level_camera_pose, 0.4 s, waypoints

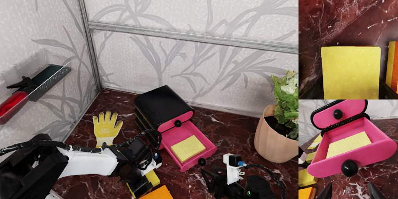R 218 666 362, -51 26 82, 84 33 42, 52. L -27 743 360, 31 93 18, 52 -1 -86, 84. Camera 760, 0 66 75, 100 0 0
R554666341449526582584533542052 L493686340531593518552499414084

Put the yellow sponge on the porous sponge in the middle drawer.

L493685340531593518552499414049
